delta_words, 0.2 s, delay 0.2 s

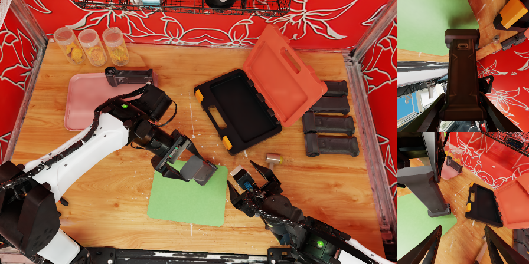R 121 704 202, -43 42 80, 75 -32 57, 74. L -4 692 216, 74 56 -37, 61 -34 72, 62. Camera 852, 1 91 41, 100 -2 0

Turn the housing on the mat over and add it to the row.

R left 34 up 14 near 7 tipaway 6 ccw 17 tipright 4 open 1 L right 13 up 30 away 16 tipaway 1 ccw 1 tipright 6 close 40
